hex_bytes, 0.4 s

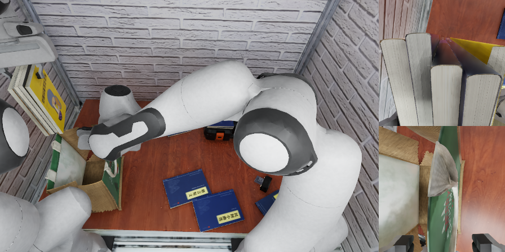R -270 662 406, -30 94 -14, 93 32 19, 56. L -472 408 511, 9 94 -32, 96 0 28, 57. Camera 891, 2 78 63, 100 -3 0

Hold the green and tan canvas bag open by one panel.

5E57E783074794A88F485800800800800800800CC7
